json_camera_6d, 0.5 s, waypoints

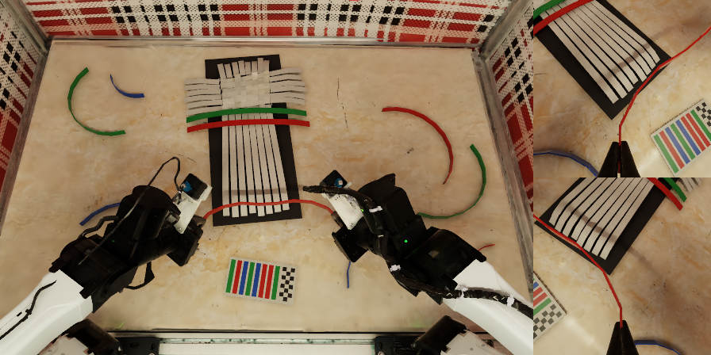R 131 75 763, -38 -14 91, 76 -62 22, 1. L -127 85 769, 45 -14 88, 78 55 -31, 1. Camera 859, 1 -40 -92
{"right": {"position": [0.131, 0.075, 0.763], "rotation": [-0.534, -0.773, -0.343, 0.756, -0.618, 0.217], "gripper": 0.001}, "left": {"position": [-0.127, 0.085, 0.769], "rotation": [0.437, -0.824, -0.360, 0.777, 0.548, -0.312], "gripper": 0.001}}

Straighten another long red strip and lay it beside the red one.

{"right": {"position": [0.144, 0.090, 0.779], "rotation": [-0.757, -0.477, -0.447, 0.349, -0.873, 0.340], "gripper": 0.000}, "left": {"position": [-0.139, 0.094, 0.785], "rotation": [0.711, -0.519, -0.475, 0.382, 0.852, -0.358], "gripper": 0.000}}
